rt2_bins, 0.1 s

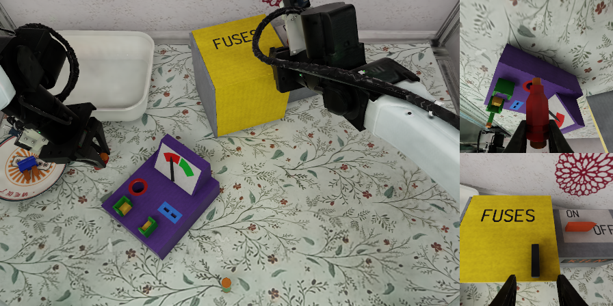R 482 -101 227, 78 25 -57, 31 -95 0, 39. L 318 232 154, -5 -34 -94, 99 -15 0, 21. Camera 15 5 708, 49 -1 -87, -1 -100 0

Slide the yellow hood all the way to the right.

0 128 128 128 128 128 128 148 128 124 129 114 129 127 255
